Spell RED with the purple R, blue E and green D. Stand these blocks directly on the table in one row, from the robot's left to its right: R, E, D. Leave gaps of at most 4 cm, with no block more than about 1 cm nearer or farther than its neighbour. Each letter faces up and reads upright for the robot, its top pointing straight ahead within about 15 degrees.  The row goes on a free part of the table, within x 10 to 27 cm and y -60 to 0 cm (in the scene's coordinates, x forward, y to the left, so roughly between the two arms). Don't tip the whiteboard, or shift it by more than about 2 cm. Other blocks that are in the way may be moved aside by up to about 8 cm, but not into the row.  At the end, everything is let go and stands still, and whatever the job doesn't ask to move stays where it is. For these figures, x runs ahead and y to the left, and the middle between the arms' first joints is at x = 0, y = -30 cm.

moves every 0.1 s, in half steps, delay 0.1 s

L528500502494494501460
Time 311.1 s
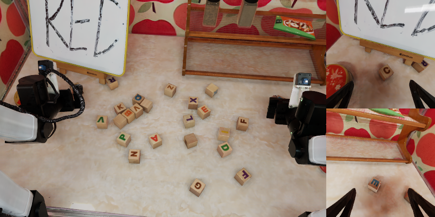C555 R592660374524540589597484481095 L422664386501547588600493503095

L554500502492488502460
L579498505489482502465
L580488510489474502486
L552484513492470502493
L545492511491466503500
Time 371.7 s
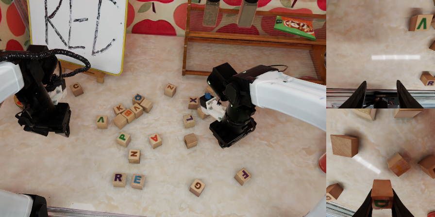C555 R538667338500600501580500561029 L429658340500600499600500494050

R439476454498462499490
R434478463500460500490
R440478471502466501490
R429482469502462501490
R430488465500460500490
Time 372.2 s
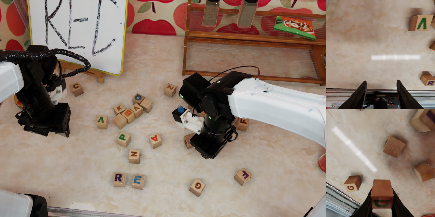C555 R526665330500600500563500577029 L429658340500600499600500494050

R436490469500464500490
R431488466502462501490
R430488465502460501490
R436488469502464501490
R431490466500462500490
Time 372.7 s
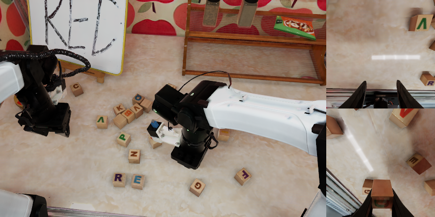C555 R512666323500600500543500590029 L429658340500600499600500494050

R430490465500460500490
R441490473500466500490
R444500469500464500490
R450510471500466500490
R461508479500472500490
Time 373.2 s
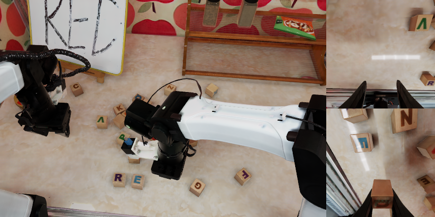C555 R501667317501600500524500597029 L429658340500600499600500494050

R466520482501472503490
R470524492502472504490
R475522495502476504490
R481528492501480503490
R488528492501486503490
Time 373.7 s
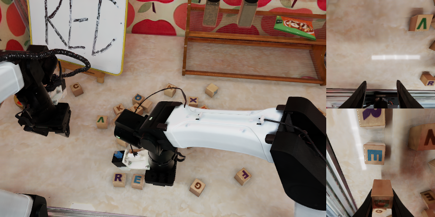C555 R497672316501600500512500599029 L429658340500600499600500494050

R493528493502490501490
R493524493502492501490
R493520493502492501490
R493518493502492501490
R493518493500492500490
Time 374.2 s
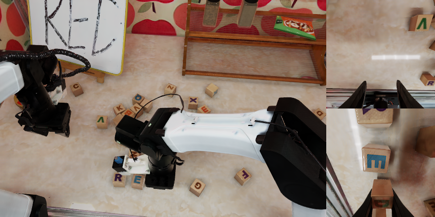C555 R497676316501600500509500600029 L429658340500600499600500494050

R496522492500494500490
R496518492500494500490
R496512492
R494504494
R496502492
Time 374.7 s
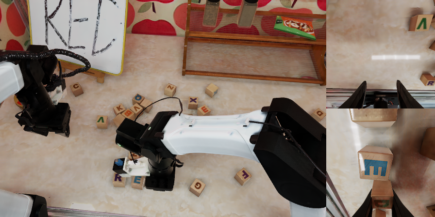C555 R497679316501600500509500600029 L429658340500600499600500494050

R496502492
R496502492
R496502492
R497502493
R497502493
R499502494
R499502494
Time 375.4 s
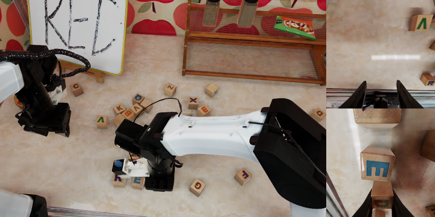C555 R497679316501600501507499600029 L429658340500600499600500494050

R499502494
R499502494
R499502494
R499502494
R499502494
R501502496
R501502496
R501502496
R501502496
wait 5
R503502499498502499522
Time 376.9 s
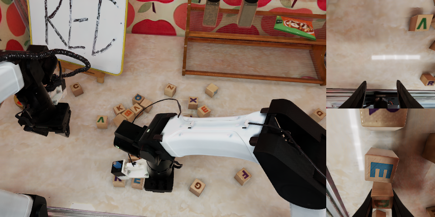C555 R496679315500600501506499600029 L429658340500600499600500494050

R503502499498500499522
R502502501500500500517
R500494507
R498490511
R498490511
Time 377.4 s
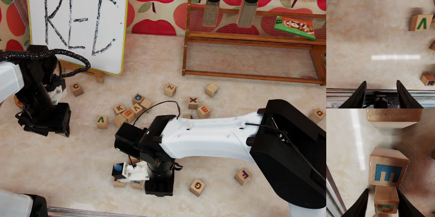C555 R497681313501600498506502600049 L429658340500600499600500494050

R498460511
R498430511
R496402509
R496382509
R503406507
R511442502
R516472498
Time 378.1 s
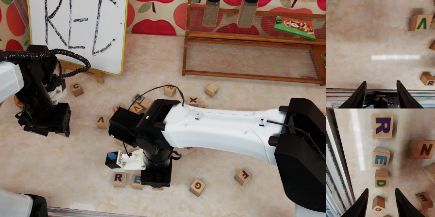C555 R495667315499600500506500600049 L429658340500600499600500494050

R512482501
R505482503
R503482507
R500482507
R497484505
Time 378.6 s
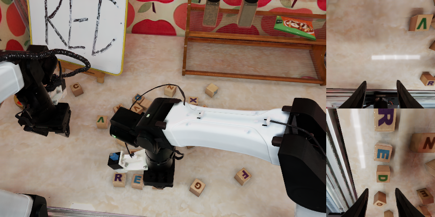C555 R497666314501600499506501600049 L429658340500600499600500494050

R496486502
R497490501
R499496502
hold
hold
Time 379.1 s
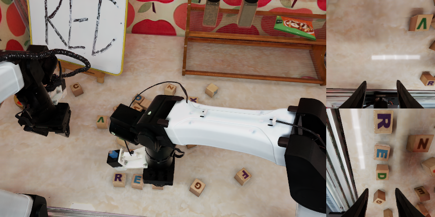C555 R496664314500600500506500600049 L429658340500600499600500494050

hold
hold
hold
hold
hold
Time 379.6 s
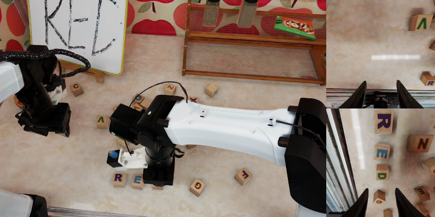C555 R496664314500600500506500600049 L429658340500600499600500494050

hold
hold
hold
hold
hold
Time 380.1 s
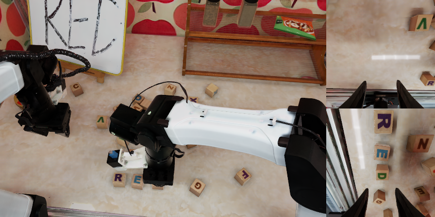C555 R496664314500600500506500600049 L429658340500600499600500494050

done
